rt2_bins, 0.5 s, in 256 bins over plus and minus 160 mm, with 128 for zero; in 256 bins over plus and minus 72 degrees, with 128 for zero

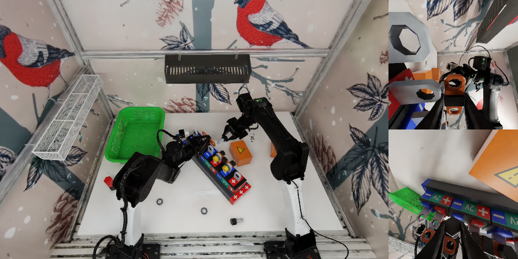R 451 -89 149, 1 52 -85, -76 -55 -35, 24. L 424 5 170, 58 -81 5, -6 2 100, 31. Camera -111 72 887, 64 -1 -77, -2 -100 0

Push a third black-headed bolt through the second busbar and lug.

0 128 128 128 128 128 128 255 128 128 126 128 128 128 255
